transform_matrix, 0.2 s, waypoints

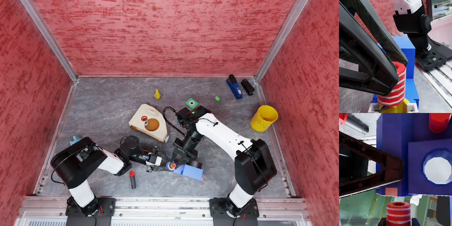R 140 -51 174, -58 52 -63, -48 -84 -25, 19. L 149 -35 123, -26 -96 -10, -93 28 -24, 36. Camera -83 -38 924, 52 1 -85, 1 -100 -1
right matrix: 0.658 -0.484 -0.576 0.140 -0.164 -0.839 0.518 -0.051 -0.734 -0.247 -0.632 0.174; gripper: 0.019
left matrix: -0.256 -0.930 -0.265 0.149 -0.028 0.281 -0.959 -0.035 0.966 -0.238 -0.098 0.123; gripper: 0.036

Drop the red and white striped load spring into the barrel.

right matrix: 0.658 -0.485 -0.576 0.140 -0.163 -0.839 0.520 -0.050 -0.735 -0.248 -0.631 0.174; gripper: 0.000
left matrix: -0.255 -0.930 -0.264 0.149 -0.027 0.279 -0.960 -0.035 0.967 -0.238 -0.096 0.123; gripper: 0.000
